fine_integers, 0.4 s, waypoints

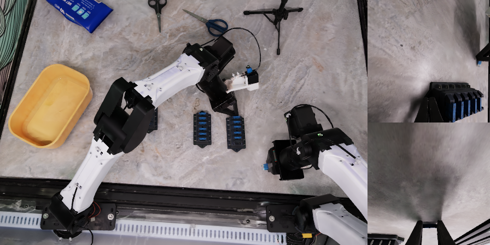R 140 -223 15, -3 27 -96, -99 -11 0, 17. L 295 -127 19, -40 -57 -72, -83 -12 55, 0. Camera -2 -5 845, 31 3 -95, 1 -100 -3
13977,-22325,1472,-21887,19683,3091,1717,29491,-12657,1861,19188,-14011,190,0

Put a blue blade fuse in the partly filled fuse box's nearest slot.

14124,-21925,5226,-23992,17727,-294,232,29397,-11410,-575,19896,-14139,-344,0
